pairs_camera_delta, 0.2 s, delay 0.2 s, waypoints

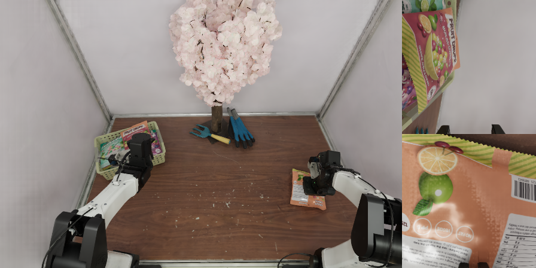R 446 227 906, 9 40 91, 99 4 -12, 10. L -243 25 870, -33 -41 85, -24 -83 -50, 33. Camera 882, -2 -64 -76

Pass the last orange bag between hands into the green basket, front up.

R: position x=-35 y=-20 z=+33 rotation rx=-2.2 ry=-1.6 rz=+3.2 grip=-1 | L: position x=+1 y=+19 z=+5 rotation rx=-4.3 ry=-0.2 rz=+0.3 grip=+1
